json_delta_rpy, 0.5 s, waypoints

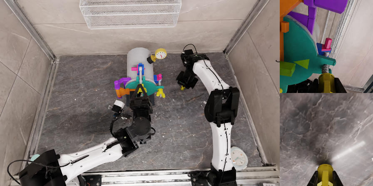R 478 -241 27, -1 1 -100, -59 -81 0, 21. L 328 14 293, 100 -1 2, -2 26 96, 21. Camera 33 30 838, 45 -2 -89, -4 -100 0

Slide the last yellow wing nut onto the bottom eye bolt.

{"right": {"position": {"x": -0.5, "y": -0.5, "z": 21.9}, "rotation": {"roll": -0.1, "pitch": 0.5, "yaw": 0.0}, "grip": 0.11}, "left": {"position": {"x": 10.8, "y": -3.0, "z": -2.0}, "rotation": {"roll": 0.1, "pitch": 0.1, "yaw": -0.5}, "grip": 0.11}}
